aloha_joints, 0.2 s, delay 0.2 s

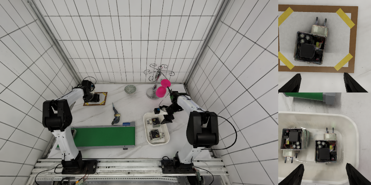R joints -1 101 72 -69 -32 -103, 286 -222 104, -11 52 -84, 98 17 -2, 78. L joints 3 121 92 -41 -1 -1, 480 334 62, 33 4 -94, 6 -100 -2, 71. Camera -54 -65 800, 65 0 -76, 0 -100 0
[0.047, 2.113, 1.603, -0.723, -0.024, -0.011, 0.76, -0.020, 1.765, 1.253, -1.197, -0.551, -1.790, 0.83]

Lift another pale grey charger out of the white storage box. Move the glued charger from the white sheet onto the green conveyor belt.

[0.107, 2.169, 1.714, -0.755, 0.066, 0.165, 0.82, -0.020, 1.765, 1.253, -1.197, -0.551, -1.790, 0.83]
